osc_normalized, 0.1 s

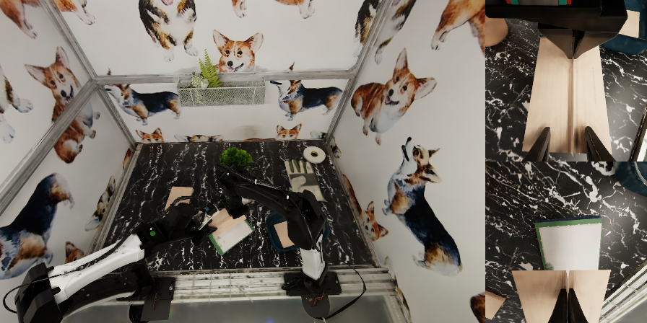R 233 -26 127, 1 -2 -100, -86 -51 0, 2. L 184 66 129, 39 -61 -69, -84 -54 0, 35. Camera -128 -49 884, 64 -1 -77, -3 -100 -1

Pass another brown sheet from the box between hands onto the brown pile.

[0.000, -0.002, -0.001, 0.000, 0.000, 0.000, 1.00, -0.004, -0.001, -0.002, 0.000, -0.006, -0.003, 0.22]
